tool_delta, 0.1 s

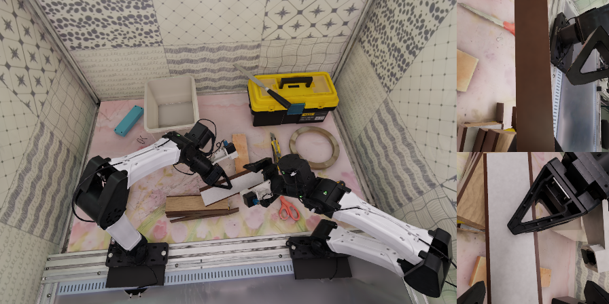R 69 719 337, -73 56 41, -22 -74 63, 87. L -3 765 340, 72 60 -33, 27 -69 -67, 22. Camera 920, 0 85 52, 100 0 0

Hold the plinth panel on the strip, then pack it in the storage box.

R504497483504495513501 L500500500500500500478
